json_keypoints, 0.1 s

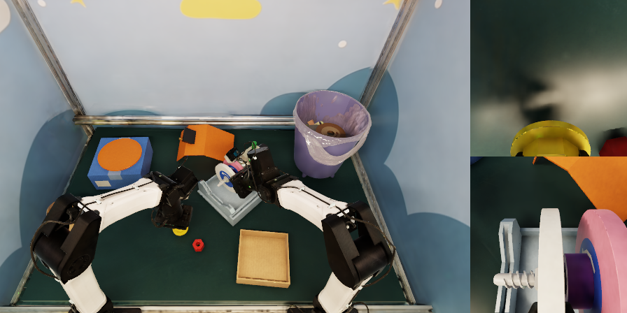R 396 -56 136, 54 54 -65, 70 -71 0, 12. L 269 123 50, 4 -6 -100, -15 -99 5, 33. Camera -133 -43 882, 64 -2 -76, 0 -100 2
{"right": {"points": [331.0, -120.1, 214.1, 384.7, -44.5, 136.3, 407.1, -67.2, 136.1]}, "left": {"points": [264.1, 129.4, 170.1, 264.5, 96.3, 51.6, 272.8, 149.1, 49.0]}}

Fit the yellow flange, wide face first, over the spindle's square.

{"right": {"points": [332.4, -124.5, 214.4, 390.8, -52.7, 137.4, 404.8, -67.1, 137.2]}, "left": {"points": [259.7, 125.4, 183.9, 291.0, 93.2, 72.1, 296.1, 112.4, 69.8]}}
